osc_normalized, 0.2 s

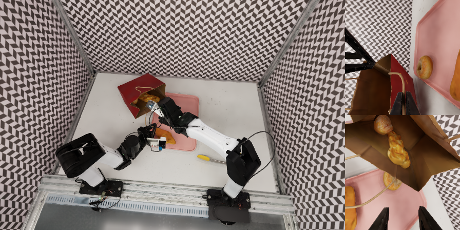R 357 26 199, 70 32 -64, 71 -40 58, 40. L 296 77 132, 88 -45 -13, -18 -6 -98, 3. Camera -130 -41 975, 51 3 -86, 8 -100 1

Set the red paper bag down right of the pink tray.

[0.035, -0.106, 0.099, 0.097, -0.028, 0.041, 0.15, 0.030, 0.031, 0.106, -0.037, 0.069, 0.002, 0.98]
